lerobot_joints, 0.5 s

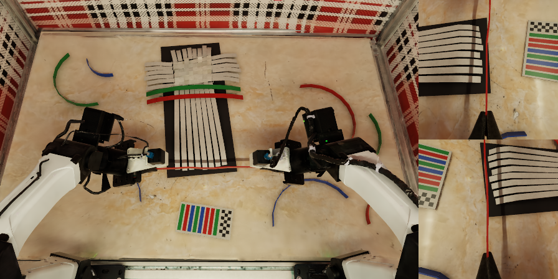R joints 13 82 47 -36 -36 -74, 258 -140 90, 12 63 -76, 99 0 16, 1. L joints -14 81 47 -38 35 71, 253 144 97, 12 -62 -77, -99 -4 -12, 1. Camera -2 8 859, 40 -1 -92, -1 -100 1
{"right_j1.pos": 13.4, "right_j2.pos": 82.3, "right_j3.pos": 47.2, "right_j4.pos": -36.2, "right_j5.pos": -35.8, "right_j6.pos": -74.2, "right_grip.pos": 1, "left_j1.pos": -13.8, "left_j2.pos": 80.6, "left_j3.pos": 47.4, "left_j4.pos": -37.9, "left_j5.pos": 34.7, "left_j6.pos": 70.8, "left_grip.pos": 1}

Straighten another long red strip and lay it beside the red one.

{"right_j1.pos": 11.4, "right_j2.pos": 93.9, "right_j3.pos": 53.4, "right_j4.pos": -23.8, "right_j5.pos": -30.9, "right_j6.pos": -75.4, "right_grip.pos": 0, "left_j1.pos": -8.4, "left_j2.pos": 88.7, "left_j3.pos": 48.8, "left_j4.pos": -23.4, "left_j5.pos": 28.4, "left_j6.pos": 73.8, "left_grip.pos": 0}
